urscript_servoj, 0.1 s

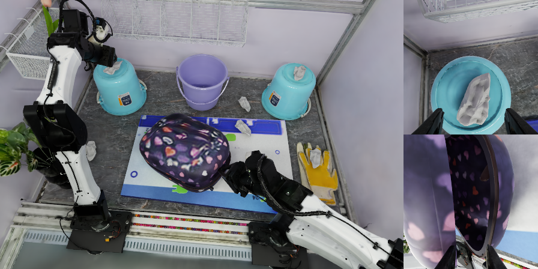R joints 50 39 25 -24 -5 85, 156 -101 136, 44 66 -61, -33 -51 -79, 33. L joints 8 116 123 -54 6 15, 530 362 269, 68 -2 -73, -12 -99 -8, 64. Camera -154 -32 865, 53 2 -85, 7 -100 2
servoj([0.8641, 0.6820, 0.4346, -0.4122, -0.0923, 1.4771]) # right
rq_move(163) # right
servoj([0.1350, 2.0180, 2.1427, -0.9493, 0.1125, 0.2555]) # left
rq_move(77) # left

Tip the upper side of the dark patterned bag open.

servoj([0.8682, 0.6740, 0.4385, -0.2829, -0.0998, 1.5039]) # right
rq_move(162) # right
rq_move(78) # left
